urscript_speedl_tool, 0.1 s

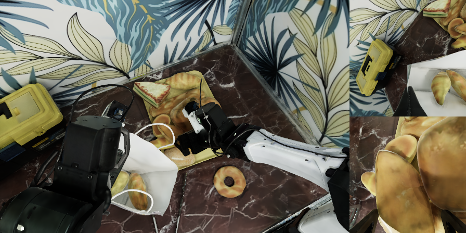R 35 696 273, -53 80 30, 79 33 52, 85. L -173 437 155, -31 71 63, 82 53 -19, 2. Camera 774, -1 89 46, 100 1 0

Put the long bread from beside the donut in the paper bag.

speedl(in_tool([-0.011, 0.006, 0.020, 0.01, -0.02, 0.01]), a=5) # right
rq_move(25) # right
speedl(in_tool([0.000, 0.000, 0.000, 0.00, 0.00, 0.00]), a=5) # left
rq_move(255) # left
